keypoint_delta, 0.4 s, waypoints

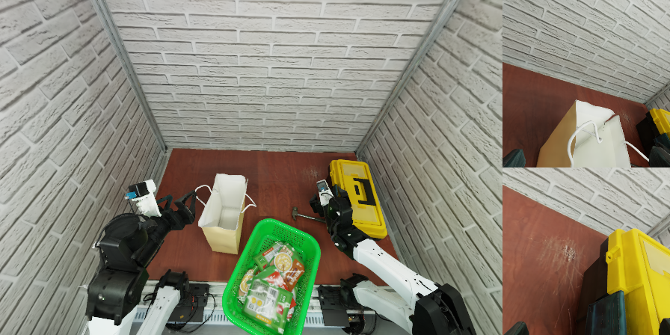R 322 702 434, 16 32 93, 86 -51 3, 88. L -190 498 291, 27 21 94, 87 -47 -14, 88. Camera 890, 1 78 63, 100 -2 0

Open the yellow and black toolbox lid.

R468522515619529477532447477
